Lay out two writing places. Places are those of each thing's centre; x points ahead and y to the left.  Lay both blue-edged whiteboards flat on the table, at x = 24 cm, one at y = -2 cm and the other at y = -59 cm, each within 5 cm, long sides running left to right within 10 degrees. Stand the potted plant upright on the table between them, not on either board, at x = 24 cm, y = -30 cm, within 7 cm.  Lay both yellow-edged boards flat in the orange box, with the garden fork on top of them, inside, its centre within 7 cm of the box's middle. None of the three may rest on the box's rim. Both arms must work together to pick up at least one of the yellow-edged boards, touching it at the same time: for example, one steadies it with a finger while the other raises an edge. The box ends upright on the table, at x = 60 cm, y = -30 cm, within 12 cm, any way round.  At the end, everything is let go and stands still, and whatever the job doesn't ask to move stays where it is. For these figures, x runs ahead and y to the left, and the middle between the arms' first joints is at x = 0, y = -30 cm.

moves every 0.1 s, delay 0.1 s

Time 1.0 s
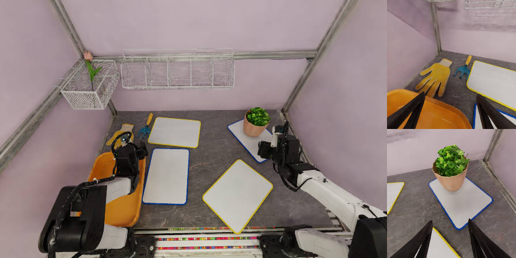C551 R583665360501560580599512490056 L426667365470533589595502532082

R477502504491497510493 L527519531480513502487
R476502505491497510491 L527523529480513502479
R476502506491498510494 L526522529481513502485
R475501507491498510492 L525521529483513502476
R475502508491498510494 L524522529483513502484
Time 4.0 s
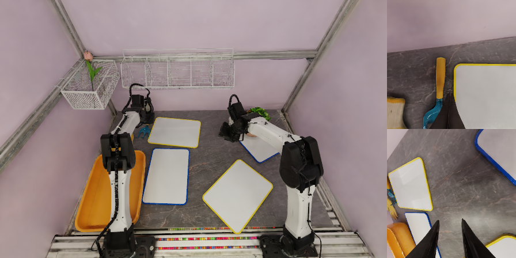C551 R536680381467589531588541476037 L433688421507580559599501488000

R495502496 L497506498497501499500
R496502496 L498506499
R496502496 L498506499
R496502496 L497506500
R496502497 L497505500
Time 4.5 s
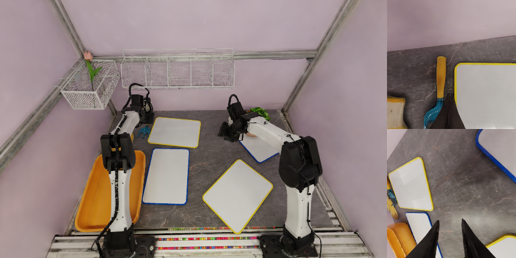C551 R536680381466589531588542475037 L433689420507581558599500487000

R497502498 L498503500
hold
hold
hold
R500498501
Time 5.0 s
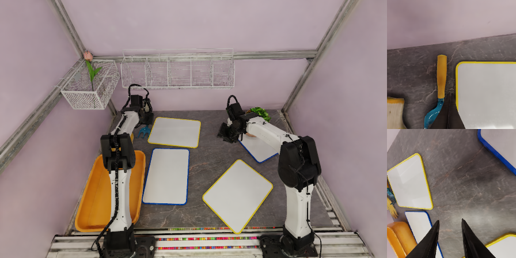C551 R535681380466590529588541475037 L432690420508582557599500487000

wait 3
L500510501
L500518501
L500520502
L500524500
L500522500
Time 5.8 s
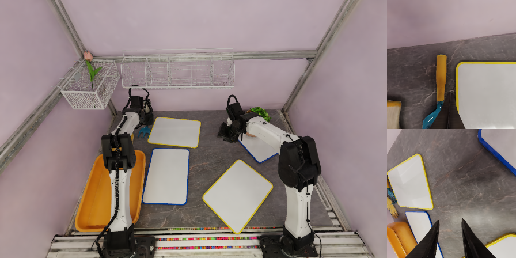C551 R535681380466589529588541475037 L432693421508582557599500487000

L500520500
L500514501
L500512501
L500512500
L500515499
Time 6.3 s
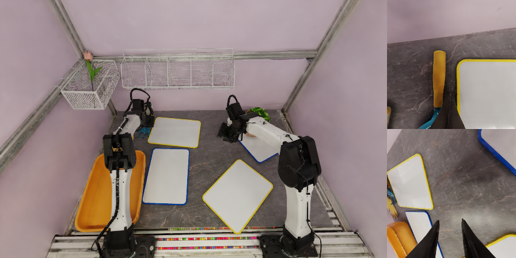C551 R535681380466589529588541475037 L432697421508581558599500487000

L500515498
L500515498
L500513499
L500510499
L500509499
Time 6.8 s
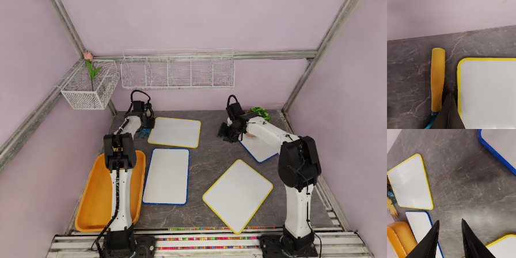C551 R535681380466589529588541475037 L432700421508581558599500487000

L500508498
L500508498
L500508498
L500506498
L500504499
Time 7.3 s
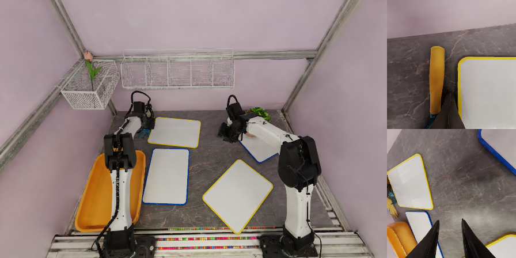C551 R535681380466589529588541475037 L432701421508581558599500487000

L500504498
L500504497
L500504497
L500504496
L500504496
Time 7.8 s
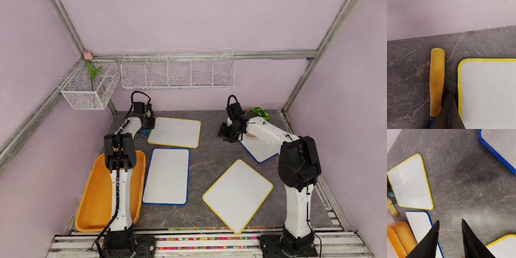C551 R535681380466589529588541475037 L432701421508580559599500487000

L500503497
L500504497
L500503497
L500503497
L501501497
L501499496
L503499496
L504499496
L510499496
L515499496499501500500
L519499496
L524499496498502500500
L530499495498503499500
L533499495498504498500
L533499495498504498500
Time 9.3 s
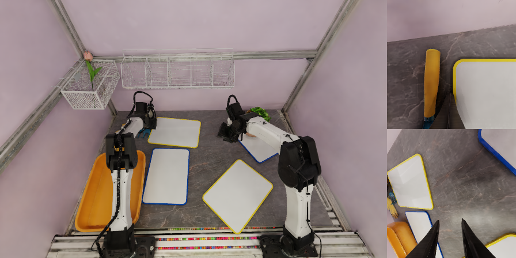C551 R535681380466589529588541475037 L435701421506580559599502486000

L533499494498504498500
L535499494498504497500
L536499494498504497500
L537499493498504497500
L537499493497505497500
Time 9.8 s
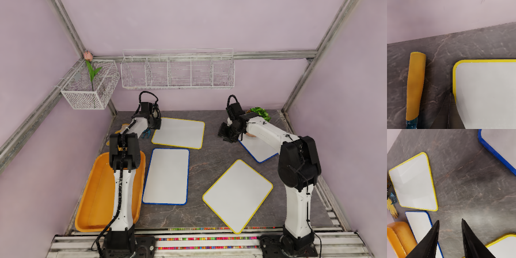C551 R535681380466589529588541475037 L442701421507580559599504484000

L537499493497505496500
L536499493497505496500
L536499493498504496500
L537499493498505496500
L537499493498505496500
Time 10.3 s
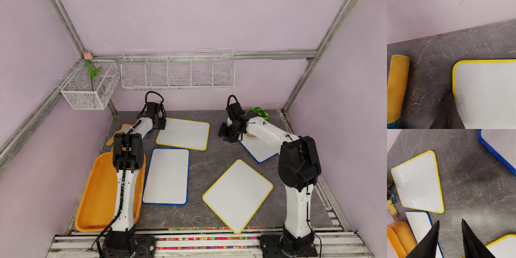C551 R535681380466589529588541475037 L449701421508580559598504481000

L536499492498505496500
L535499492498504496500
L535499492498504496500
L530499493498504496500
L529499493498504496500
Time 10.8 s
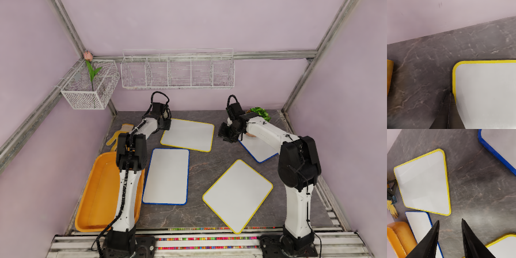C551 R535681380466589529588541475037 L457701420510580559597504478000

L528499493498504496500
L526498493498503497500
L524498493498503497500
L524498493498503497500
L524498494498503497500
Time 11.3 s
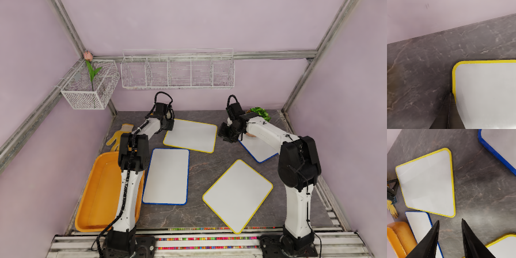C551 R535681380466589529588541475037 L461701420511580558597504476000

L525498494498503496500
L527498493498504496500
L525498494498504496500
L522498494498503496500
L519498495498503497500
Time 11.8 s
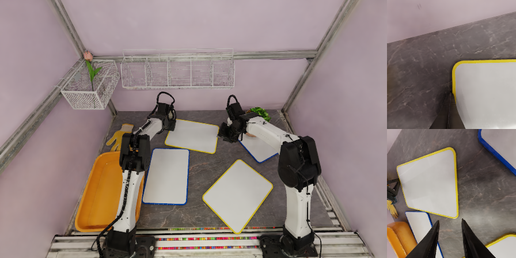C551 R535681380466589529588541475037 L463701419512581558597503475000

L517498495498502497500
L517498495498503497500
L517498495498503497500
L516498496498502497500
L512498497499502497500
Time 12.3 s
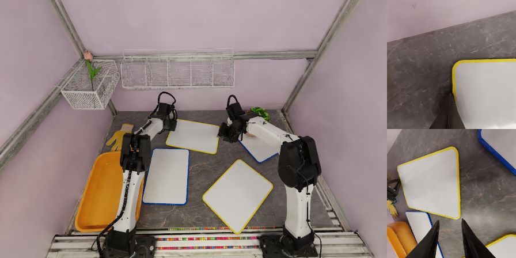C551 R535681380466589529588541475037 L466701418513581557597502474000

L506498499
L499498502
L496498503
L496498503
L496498503
L496498503
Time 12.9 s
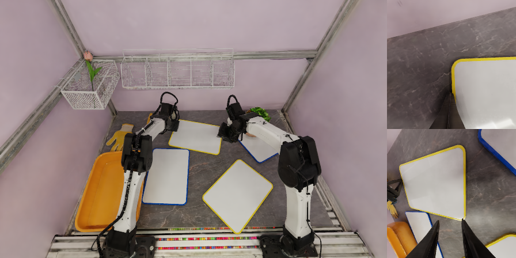C551 R535681380466589529588541475037 L469701417516582555596500472000

L496499502
L497498503
L497499502
L498499502
L498499502
L499499502
L499499502
L499499502
L499499502
L499499502
L499499502
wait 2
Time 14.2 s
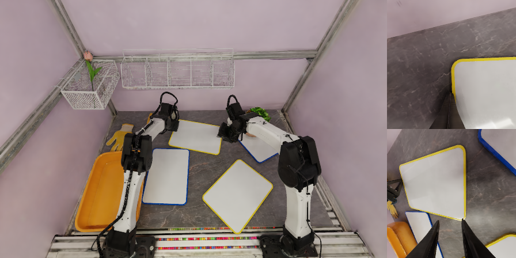C551 R535681380466589529588541475037 L469701417517581556596499472000

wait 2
L494498502
L488497503
L484491504
L481486504
L485474504
L491462503
L499457503
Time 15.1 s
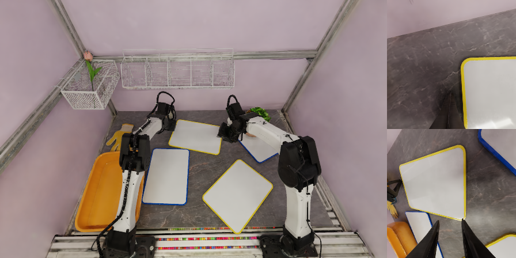C551 R535681380466589529588541475037 L464699418515582555597499474000

L504458502
R504501503501500500500 L504474488497502498514
R509501506502500501500 L504485477492503495509
R507505506503499501500 L502487467487503491528
R505507505504498501500 L502482463485503488521
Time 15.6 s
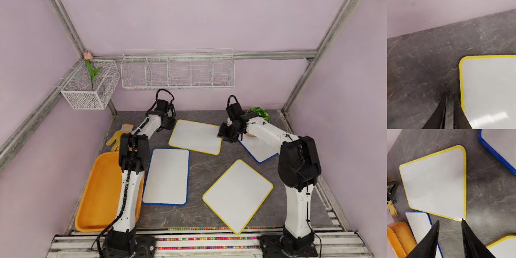C551 R536682381466589530588541475037 L465699413519586547596495472019

R500508504504496501500 L499473464485501487529
R496507503503495502500 L497468465484500486517
R495502504503496502500 L499469474488500489509
R495505503501496501500 L502468477489500489500
R496508501499496501500 L505466481491500489500
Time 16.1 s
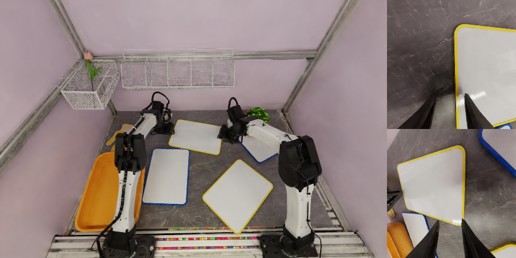C551 R536684381465588532588542479037 L464698402530591528594477475048

R496511500498496500500 L506467482491500489500
R497511500498497500500 L503471486494500491500
R498512501498498500500 L503475488494500492500
R500512502497498500500 L504479488494500493500
R501513502496498500500 L505479489494500493500
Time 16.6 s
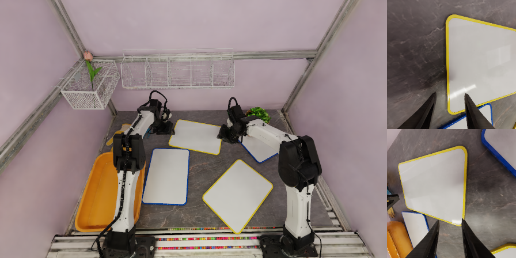C551 R536684381465588531588542481037 L466693397538590520591467477048

R501514502496498500500 L505483489493500493500
R502514502496499500500 L505488487492500493500
R503513502496499500500 L504492488492499494500
R503512502496499500500 L502495489493499495500
R502511502496499500500 L500495493495499496500
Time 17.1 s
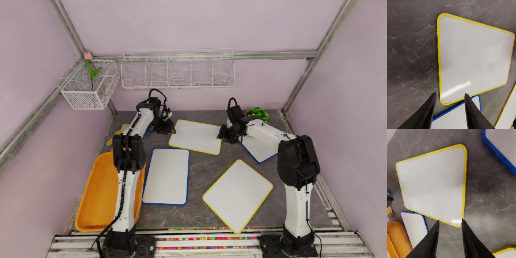C551 R536686382465589530589542481037 L468690395543589515589461479048

R501510501497499500500 L500494496497499497500
R501510500497499500500 L499492497498499498500
R501510500497499500500 L499492498498499498500
R501509500497499500500 L499494498
R501505500 L499497499
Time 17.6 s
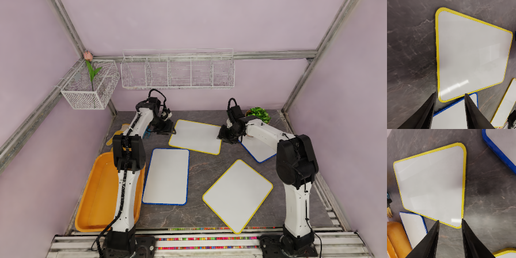C551 R536688382465589528589541480037 L468689394544588514589459480048

L499500498
L500501498
hold
hold
hold
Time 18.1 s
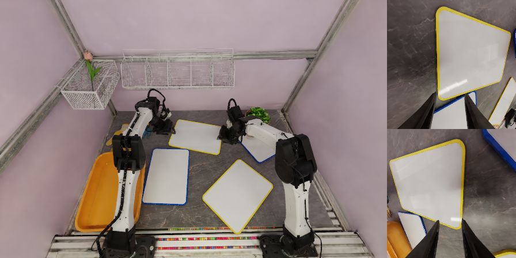C551 R536689382464590527589541480037 L467689394545588512589458481048

R500509502 L498509501500502500500
R500517503 L495517502500504500500
R500520504 L494520502500504500500
R500523503 L495521503501504500500
R501522501 L498516504503503500500
R501520499 L501513504503503500500
R501516499 L501510502503502500500
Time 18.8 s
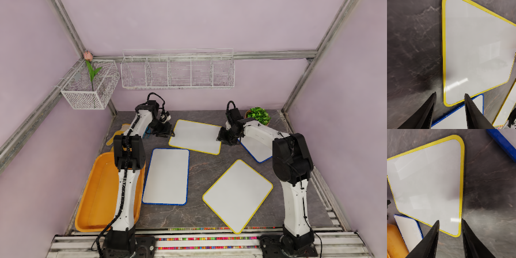C551 R536694383464589527589541480037 L466696393545589509588457481048

R501515499 L501506503503502500500
R501515499 L501506502503502500500
R501517498 L501503504503502500500
R501516498 L501503504503502500500
R501515498 L501503503503502501500
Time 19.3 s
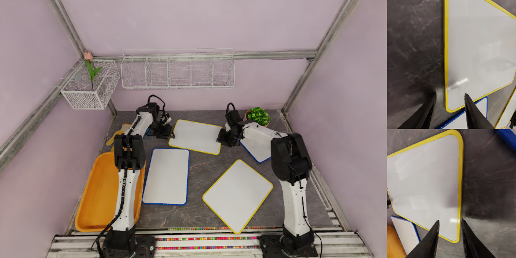C551 R536697383464589527589542480037 L466698394546588510588457480048

R501514498 L501504502502502501500
R502512497 L501504501
R502511497 L501504501
R502510497 L501504501
R502509497 L501504501
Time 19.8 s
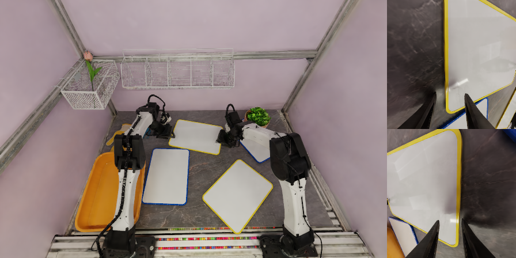C551 R536698383464589527589542481037 L466698394546588511588457480048

R502509497 L501504501
R502509497 L500504500
R502508497 L500504500
R501505499 L500504500
R501504498 L500504500
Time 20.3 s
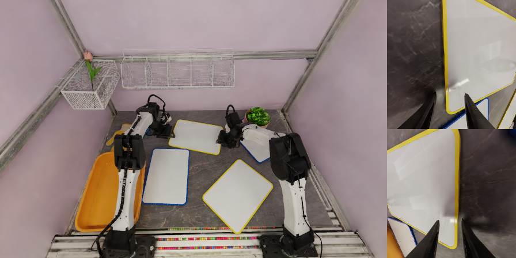C551 R536699383464589528589542481037 L466699394546588511588457478048

R501505497 L499503500
R501505497 L499503500
R501505497 L499503500
R501505497 L499503500
R501505497 L499503500
R501505497 L499503500
R501504497 L499503500
R501504497 L499503500
R498501498 L500501500
R494498498 L501498500
R491498499 L501499499
R490498501 L502499499
R487498502 L502500499
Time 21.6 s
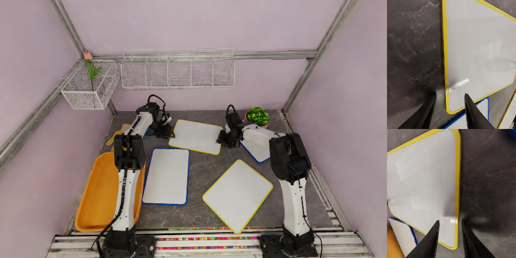C551 R536699384464589528588542480037 L466699394546588511588457478048

R485498502 L501502499
R485498501 L501502499
R485499500 L502501499
R485497500 L502501499
R485496499 L501501499
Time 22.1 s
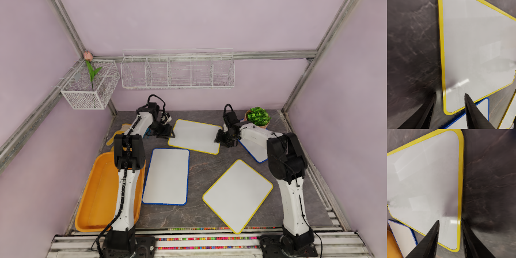C551 R533699385465589528589541480036 L466699394546588511588457478048

R486494499 L501501499
R487492499 L501501499
R488490499 L501502499
R488488499 L502502499
R489488500 L501501499
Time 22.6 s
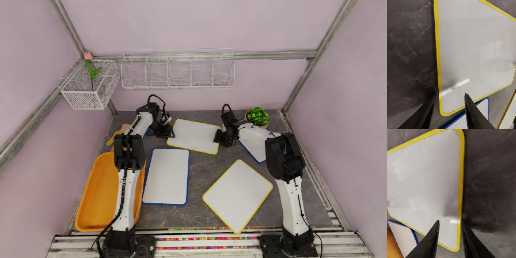C551 R532699385466590527589540480036 L466699394546588511588457478048

R490488500 L501501499
R491488501 L502501499
R491488502 L501501499
R491488502 L501501499
R491488502 L501501499
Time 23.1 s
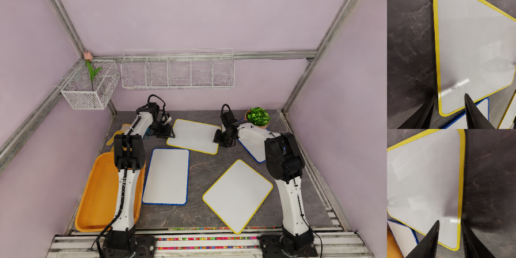C551 R531699384466590526589540479036 L466699394546588511588457478048

R492489502 L501501499
R494491503 L502502499
R495492503 L501501499
R498495502 L501501499
R501497501 L501501499
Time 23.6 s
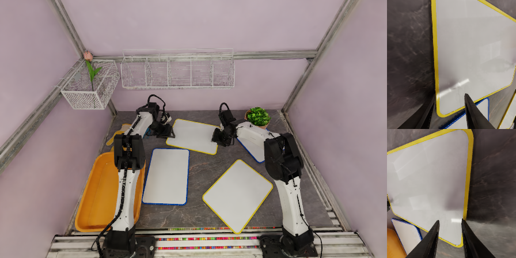C551 R529697384465590526589541480036 L466699394546588511588457478048

R502498502 L501501499
R502498502 L502501499
R502498502 L501502499
R502498501 L501501499
R501498501 L501501499
R500498501 L501501499
L501501499
L501502499
L502502499
L501502499
R500498501 L501501499
L501501499
L501501499
L501501499
L501502499
R501501500 L501502499
R501503500 L501502499
R502506499 L502501499
R502510498 L502501499
R500510497 L501502499
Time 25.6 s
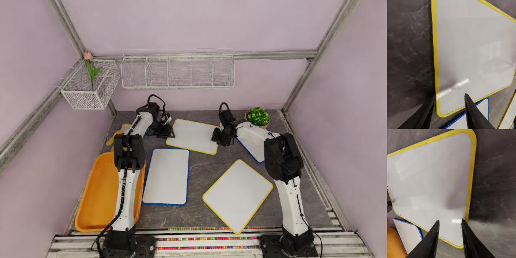C551 R528697385464589528589542480036 L466699394546588511588457478048

R498509498 L501501499
R495507498 L501501499
R494507499 L501501499
R494504500 L502501499
R494502500 L501501499
R495504497497500498500 L501501499
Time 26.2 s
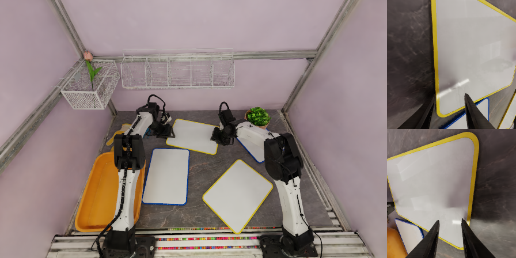C551 R527695387463588530588544481036 L466699394546588511588457478048

R497506495496500498500 L501502499
R499509494496501498500 L501501499
R500512493496501498500 L501501499
R500513493496501497500
R500512493496500497500 L502501499
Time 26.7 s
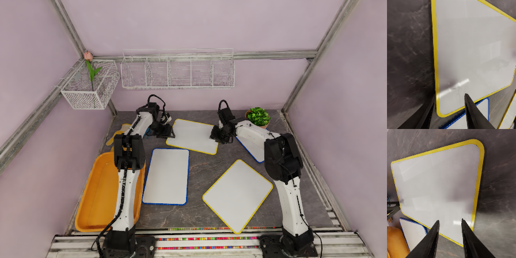C551 R526694387463588530588544481036 L466699394546588511588457478048

R500512494496500497500 L501502499
R501512494496500497500 L501501499
R501511496497500498500
R501510497497500498500 L501502499
R501508498 L501502499
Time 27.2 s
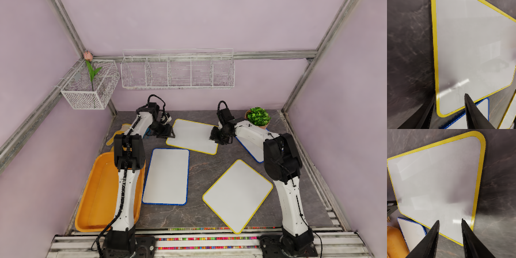C551 R526695385464589528589542480036 L466699394546588511588457478048

R500504499 L501501499
L501501499
L501502499
L502501499
L501501499
L501501499
L501501499
R501502501 L501501499
R501504500 L501501499
R502507500 L501501499
R502511500 L501501499
R500511501 L501501499
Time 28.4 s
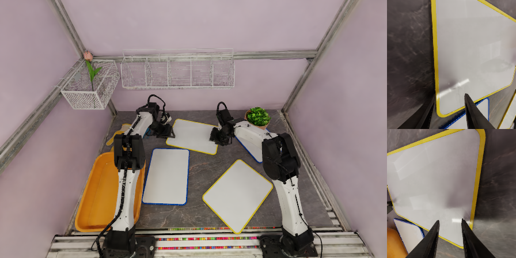C551 R526696385464589527589541480036 L466699394546588511588457478048

R498511500 L501501499
R496510500 L501501499
R493506500 L501502499
R494504501 L501501499
R495501500 L501501499
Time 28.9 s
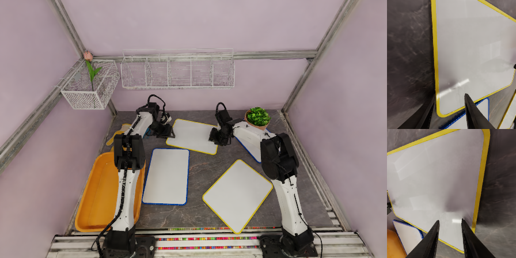C551 R524698386465590527589541480036 L466699394546588511588457478048

R497498500 L501501499
R498496500 L501502499
R498496500 L501502499
R499499499 L501501499
R500501498
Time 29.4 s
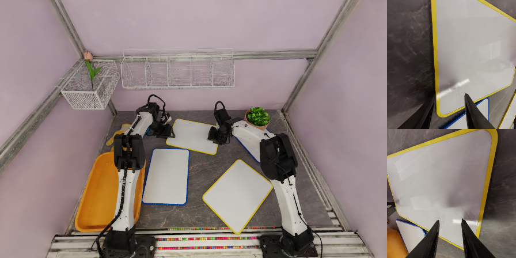C551 R523696387464589528589542480036 L466699394546588511588457478048

R501503497 L501501499
R501503498 L501502499
R501503498
R500503498 L501501499
R500503498 L501501499
R500503499 L501501499
R501503499 L501501499
R501502499
L501501499
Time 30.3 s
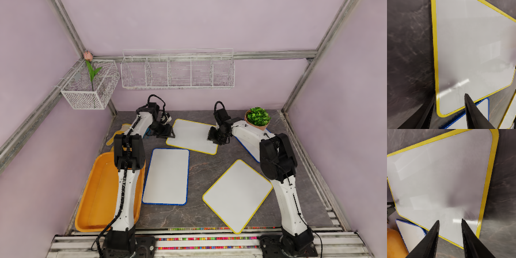C551 R523696386465590527589541480036 L466699394546588511588457478048

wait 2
R499497500501500505500 L501501499
R498493500502500509500 L501501499
R497488501504501515500 L501501499
R494478503506500520500
R494472503507500525500 L501501499
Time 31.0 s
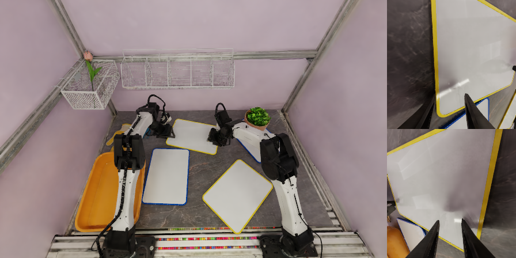C551 R523698385458586528585548480036 L466699394546588511588457478048

R494467503507499527500 L501502499
R493461504508499528500 L501502499
R492456506510499529500 L501501499
R492451508512499530500 L501501499
R493447510514499531500
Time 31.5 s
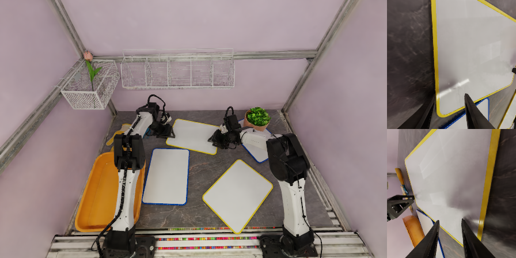C551 R523696383437572529569569478036 L466699394546588511588457478048

R494445512515499531500 L501501499
R495445512516499531500
R496447511516499530494 L501501499
R498449509516499529494
R498455509515498523485
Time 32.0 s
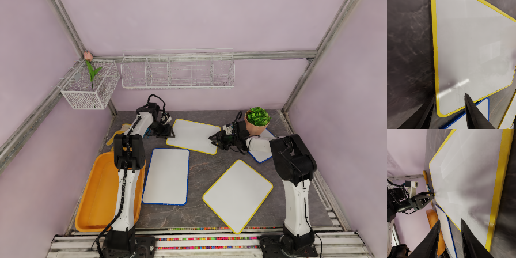C551 R523690384419547536543588481031 L466699394546588511588457478048

R499462508514498518488 L501502499
R499472506511498512483 L501502499
R502485502508498508489 L501501499
R503491501506498505487 L501501499
R504494501504499504493 L501502499
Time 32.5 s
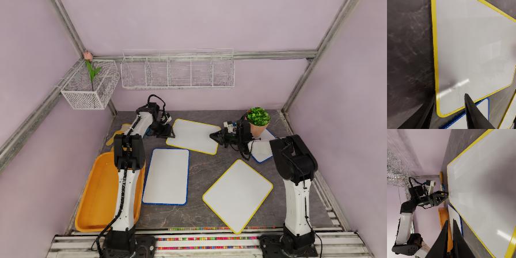C551 R522684386414532539530595488000 L466699394546588511588457478048

R504494501504499503500 L499492495
R504494500504499502500 L496482491
R504485500504499502500 L493471487
R504477500504499502500 L490461483
R503466501504499502500 L489452481
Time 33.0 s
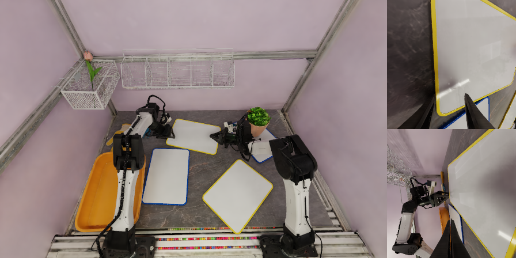C551 R522684386413532539529595489000 L465698392545589510588457478048

R502455500504499502500 L488443482
R502455501504499502500 L489447489503499499500
R501459503505499502500 L490457494504499499500
R501468503505499502500 L493469496
R502476503504499502500 L496476496
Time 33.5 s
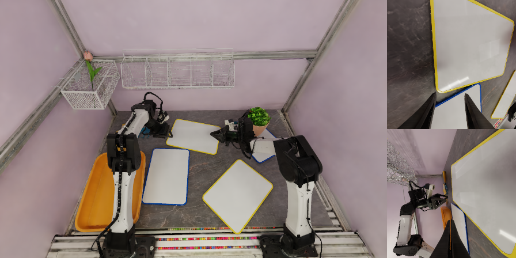C551 R522678385413532538529595488000 L463690388545589509588458478048

R502476502505499502500 L496476497
R502475503505499502500 L496474498
R501476503505500501500 L497476499
R500480503505500501500 L498479500
R499488502504500501500 L500488501
